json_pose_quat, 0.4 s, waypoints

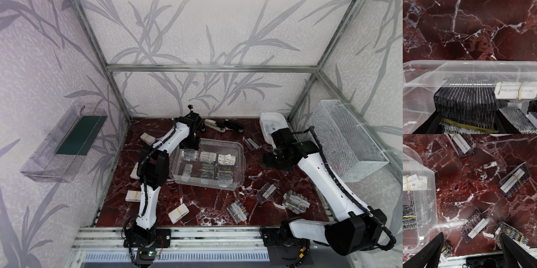R 263 -260 186, 31 -4 -95, -13 -99 -1, 81. L 418 125 95, 16 -3 -99, -13 -99 1, 59. Camera -120 76 883, 63 -1 -77, -1 -100 1
{"right": {"position": [0.263, -0.260, 0.186], "rotation": [0.008, 0.985, -0.067, 0.158], "gripper": 0.081}, "left": {"position": [0.418, 0.125, 0.095], "rotation": [0.009, 0.995, -0.064, 0.080], "gripper": 0.059}}

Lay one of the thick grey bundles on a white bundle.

{"right": {"position": [0.263, -0.260, 0.185], "rotation": [0.009, 0.985, -0.067, 0.157], "gripper": 0.080}, "left": {"position": [0.422, 0.126, 0.069], "rotation": [0.009, 0.995, -0.068, 0.076], "gripper": 0.019}}
